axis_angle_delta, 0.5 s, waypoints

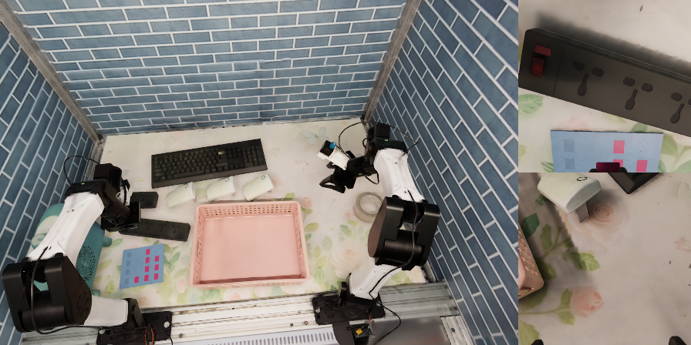R 361 -297 161, 33 58 -75, 87 -50 0, 73. L 271 320 107, 11 1 -99, 11 -99 0, 11. Camera -119 -46 904, 57 -4 -82, -9 -100 -1

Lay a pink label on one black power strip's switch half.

right position: 0.0 0.0 0.0; rotation: 0.12 0.97 0.19 0.5
left position: 1.6 0.8 1.3; rotation: 0.06 -0.94 -0.33 3.0; gripper: 0.8
